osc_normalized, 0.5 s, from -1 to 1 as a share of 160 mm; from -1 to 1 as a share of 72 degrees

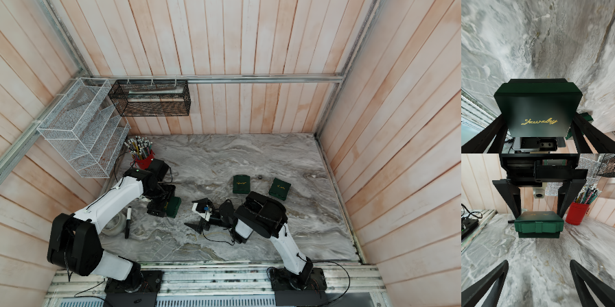R 241 110 68, 26 96 -11, 96 -25 9, 93. L 261 202 105, 6 -14 -99, 97 -25 9, 84. Camera -116 -65 913, 63 0 -78, -1 -100 -1

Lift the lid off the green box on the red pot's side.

[0.039, 0.162, 0.030, 0.000, 0.000, 0.000, -1.00, 0.000, 0.003, 0.003, -0.001, -0.001, 0.003, -0.74]
